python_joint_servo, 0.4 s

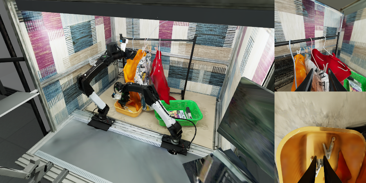R joints 72 143 131 -60 6 -19, 195 217 50, 18 25 -95, 98 -4 17, 15. L joints -21 61 88 -24 10 0, 300 159 525, 85 -52 3, -52 -85 0, 34. Camera -884 -374 969, 78 33 -53, 39 -92 0
right.servo_j([1.249, 2.504, 2.288, -1.044, 0.105, -0.330])
right.gripper.move(0.015)
left.servo_j([-0.366, 1.071, 1.534, -0.413, 0.174, -0.006])
left.gripper.move(0.034)

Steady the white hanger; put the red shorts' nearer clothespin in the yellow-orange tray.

right.servo_j([1.254, 2.538, 2.272, -1.016, 0.106, -0.324])
right.gripper.move(0.014)
left.gripper.move(0.035)
